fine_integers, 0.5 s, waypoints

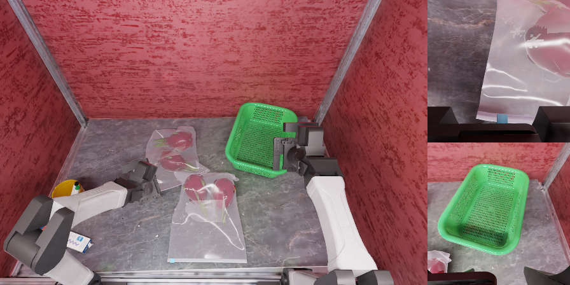R 340 -311 225, 75 -1 -67, 0 -100 1, 74. L 321 159 20, 56 0 -83, 28 -94 19, 37. Camera -119 -61 886, 64 -1 -77, 0 -100 1
34035,-31095,22520,28554,44,12771,7400,32070,15899,2038,28696,5019,8751,3725

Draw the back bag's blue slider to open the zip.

34030,-31094,22508,28558,45,12764,7400,33452,15552,2988,28280,5041,9089,3722
